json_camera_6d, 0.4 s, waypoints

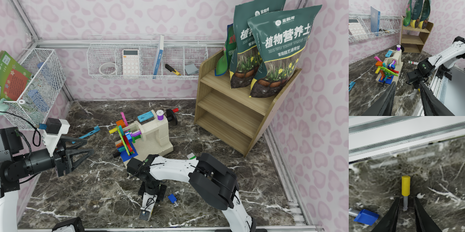R -91 359 828, -6 81 58, -97 -18 14, 29. L -260 92 585, 76 -21 62, 63 46 -62, 45. Camera 879, -1 -64 -77
{"right": {"position": [-0.091, 0.359, 0.828], "rotation": [-0.219, 0.559, -0.800, -0.974, -0.179, 0.142], "gripper": 0.029}, "left": {"position": [-0.260, 0.092, 0.585], "rotation": [0.159, -0.861, -0.484, 0.635, 0.465, -0.618], "gripper": 0.045}}

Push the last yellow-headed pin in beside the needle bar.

{"right": {"position": [-0.090, 0.359, 0.828], "rotation": [-0.221, 0.559, -0.799, -0.973, -0.178, 0.144], "gripper": 0.000}, "left": {"position": [-0.260, 0.092, 0.584], "rotation": [0.162, -0.862, -0.480, 0.634, 0.464, -0.619], "gripper": 0.045}}
